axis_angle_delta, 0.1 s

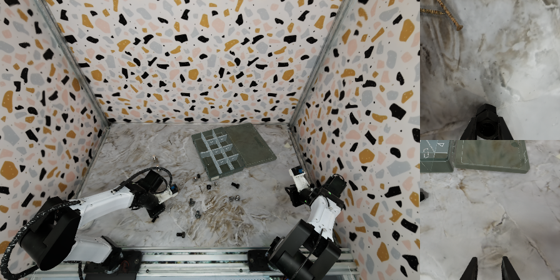R 246 -397 123, 68 24 -69, 33 -94 0, 25. L 204 156 29, 15 -21 -97, -82 -57 0, 20. Camera -131 -47 883, 65 -2 -76, -1 -100 1

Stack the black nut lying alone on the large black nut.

right position: 0.0 0.0 0.0; rotation: -0.72 -0.67 0.18 0.1
left gripper: 3.6
